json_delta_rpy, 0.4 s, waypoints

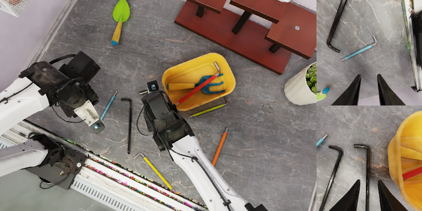R 276 46 52, 33 30 -90, 66 -75 0, 40. L 190 264 91, -1 1 -100, -88 48 2, 38. Camera 161 -3 752, 19 8 -98, 42 -91 1

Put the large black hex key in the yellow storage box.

{"right": {"position": {"x": -1.3, "y": 3.2, "z": -25.7}, "rotation": {"roll": 0.5, "pitch": -0.5, "yaw": -0.5}, "grip": 0.44}, "left": {"grip": 0.43}}
